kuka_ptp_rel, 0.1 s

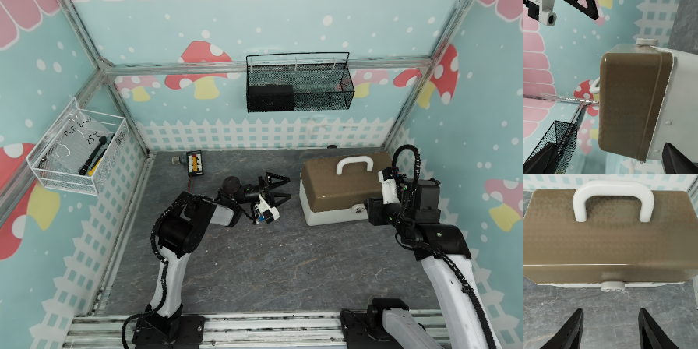R joints -1 51 58 -48 -5 -4, 275 -299 266, 75 6 -65, 7 -100 0, 45. L joints -29 126 64 75 57 76, 382 -57 188, 8 -99 12, -4 -12 -99, 91. Camera -108 29 884, 62 0 -78, -1 -100 -1

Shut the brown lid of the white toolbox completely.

R: GRIP(45.3)
L: PTP_REL {A1 0.35, A2 -0.09, A3 -0.25, A4 0.57, A5 0.41, A6 -0.32}
L: GRIP(91.0)
